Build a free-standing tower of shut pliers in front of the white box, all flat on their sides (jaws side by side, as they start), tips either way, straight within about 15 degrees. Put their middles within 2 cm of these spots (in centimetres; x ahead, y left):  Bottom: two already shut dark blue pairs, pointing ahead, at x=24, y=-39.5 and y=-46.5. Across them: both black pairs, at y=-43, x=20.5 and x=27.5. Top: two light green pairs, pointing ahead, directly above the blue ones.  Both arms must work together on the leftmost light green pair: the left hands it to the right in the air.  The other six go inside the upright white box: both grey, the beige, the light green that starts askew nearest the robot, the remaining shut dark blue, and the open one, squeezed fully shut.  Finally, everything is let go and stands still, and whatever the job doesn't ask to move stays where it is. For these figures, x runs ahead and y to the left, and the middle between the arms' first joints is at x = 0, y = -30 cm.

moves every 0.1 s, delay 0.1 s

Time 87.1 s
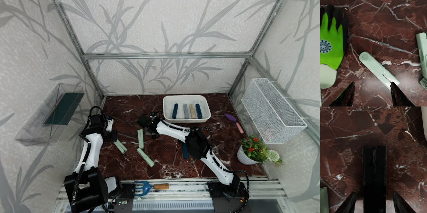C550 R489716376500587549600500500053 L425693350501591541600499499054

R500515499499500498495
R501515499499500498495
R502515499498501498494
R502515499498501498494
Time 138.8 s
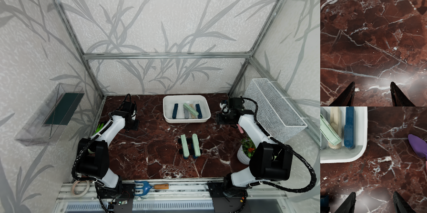C550 R599686375500587548600500500053 L455696370504593536599502484053

L503489507505503496500
L503489506505503497500
L503489505505502497500
L503489505505502497500
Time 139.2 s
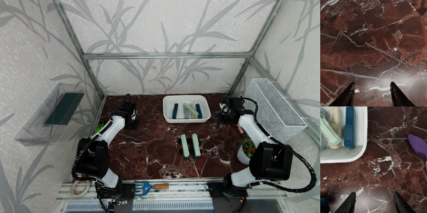C550 R599686375500587548600500500053 L455696371504593537599502483053

L503489505504502497500
L502490503504502498500
L501492502503501498500
L501494502
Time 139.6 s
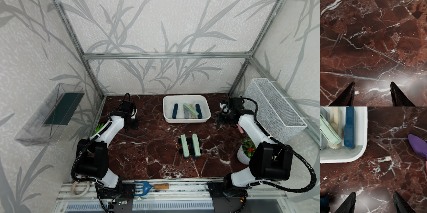C550 R599686375500587548600500500053 L455694372507592539598500482053

L500498501
hold
hold
hold
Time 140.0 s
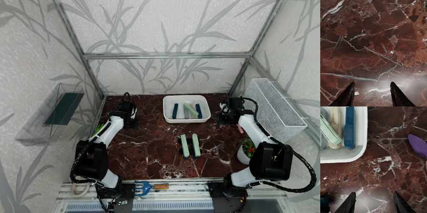C550 R599686375500587548600500500053 L455693372508591540598499481053

hold
hold
hold
hold
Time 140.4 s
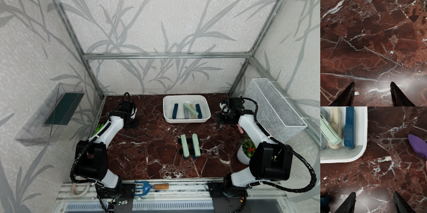C550 R599686375500587548600500500053 L455693372508591540598499481054

hold
hold
hold
hold
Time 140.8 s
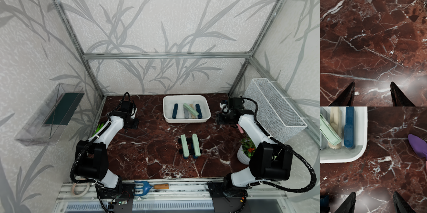C550 R599686375500587548600500500053 L455693372508591540598499481054

hold
hold
